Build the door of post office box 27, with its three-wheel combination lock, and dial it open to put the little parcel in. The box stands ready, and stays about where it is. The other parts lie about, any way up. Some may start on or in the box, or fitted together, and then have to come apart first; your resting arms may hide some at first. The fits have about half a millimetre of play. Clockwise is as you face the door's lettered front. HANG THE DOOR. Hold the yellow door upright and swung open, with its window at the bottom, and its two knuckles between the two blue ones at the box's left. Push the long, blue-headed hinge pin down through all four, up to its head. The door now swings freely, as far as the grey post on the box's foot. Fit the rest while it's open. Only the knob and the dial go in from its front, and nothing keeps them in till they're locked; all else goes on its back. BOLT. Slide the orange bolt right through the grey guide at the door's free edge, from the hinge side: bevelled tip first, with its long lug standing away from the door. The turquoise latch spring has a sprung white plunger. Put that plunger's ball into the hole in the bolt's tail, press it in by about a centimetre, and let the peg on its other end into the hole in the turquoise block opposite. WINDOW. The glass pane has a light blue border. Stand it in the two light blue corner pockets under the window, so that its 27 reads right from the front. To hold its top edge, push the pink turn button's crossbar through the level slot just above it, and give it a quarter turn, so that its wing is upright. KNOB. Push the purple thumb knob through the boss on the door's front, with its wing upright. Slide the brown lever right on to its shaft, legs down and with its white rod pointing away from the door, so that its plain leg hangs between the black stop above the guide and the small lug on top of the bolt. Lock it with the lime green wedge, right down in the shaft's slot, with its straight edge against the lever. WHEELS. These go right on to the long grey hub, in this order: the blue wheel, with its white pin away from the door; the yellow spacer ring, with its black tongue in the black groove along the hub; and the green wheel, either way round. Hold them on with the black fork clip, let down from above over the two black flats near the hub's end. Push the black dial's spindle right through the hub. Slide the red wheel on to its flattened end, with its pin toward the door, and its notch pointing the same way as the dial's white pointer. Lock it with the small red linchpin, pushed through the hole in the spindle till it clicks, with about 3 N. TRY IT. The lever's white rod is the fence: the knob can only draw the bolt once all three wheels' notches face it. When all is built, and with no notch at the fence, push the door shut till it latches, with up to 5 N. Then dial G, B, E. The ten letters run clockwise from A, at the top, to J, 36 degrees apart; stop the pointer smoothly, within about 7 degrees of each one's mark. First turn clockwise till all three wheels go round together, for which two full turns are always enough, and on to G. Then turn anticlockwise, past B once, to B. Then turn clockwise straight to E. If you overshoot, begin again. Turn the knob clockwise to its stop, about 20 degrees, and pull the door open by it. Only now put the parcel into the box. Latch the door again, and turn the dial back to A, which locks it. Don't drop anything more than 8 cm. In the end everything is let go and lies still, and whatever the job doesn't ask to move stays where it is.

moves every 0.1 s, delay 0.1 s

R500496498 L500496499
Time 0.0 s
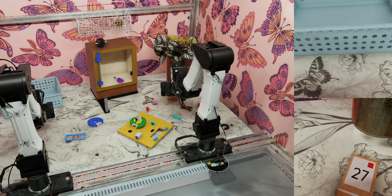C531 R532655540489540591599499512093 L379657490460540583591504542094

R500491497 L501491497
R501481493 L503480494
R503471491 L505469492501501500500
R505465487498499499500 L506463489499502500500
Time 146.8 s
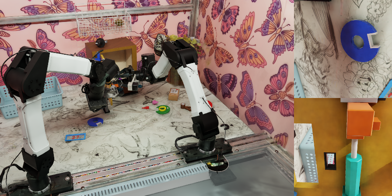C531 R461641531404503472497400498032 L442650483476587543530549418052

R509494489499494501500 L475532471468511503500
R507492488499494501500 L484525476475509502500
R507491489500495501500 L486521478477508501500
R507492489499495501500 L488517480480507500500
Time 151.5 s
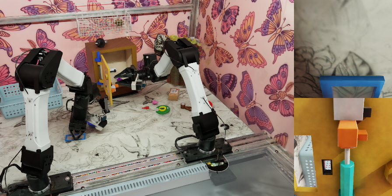C531 R463640528405502468498400499032 L424677470475597497514500401052

L498502499500500501460
L499501500500500501460
L499500500500500501461
L499500500500500501461
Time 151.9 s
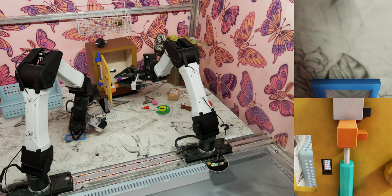C531 R463640528405502468498400499032 L424678470475597496514500401040

L499500500500500501461
hold
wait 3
R502499499499500499540 L499496500
R503498499498500499540 L499492500
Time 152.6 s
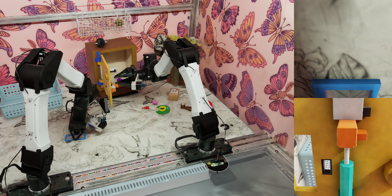C531 R463640528405502468498400499050 L424678470474597496514500401040

R507496497496501498540 L503483501502501499490
R510492496495501498522 L507475501503503497490
R516488493491502496513 L513465504508505494490
R521482490489502496500 L517456508513507490490
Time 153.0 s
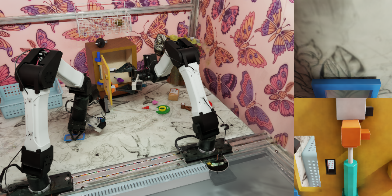C531 R464641528405503468496400503091 L423676469473596496514500401040

R525475486486503495500 L522455510517510487490
R528473484484503494500 L526459508519513486490
R530473481480504492500 L529466505519515485490
R531473479477504491500 L530469506519516484490
